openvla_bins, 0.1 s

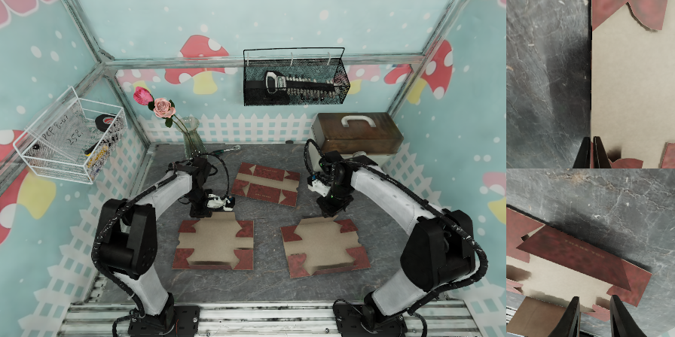R 259 151 750, 1 63 78, 84 -42 33, 28. L -166 169 806, 13 62 77, -1 78 -63, 2. Camera 797, 0 -62 -78

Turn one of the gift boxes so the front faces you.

128 128 128 128 108 103 76 128 128 128 128 128 128 0
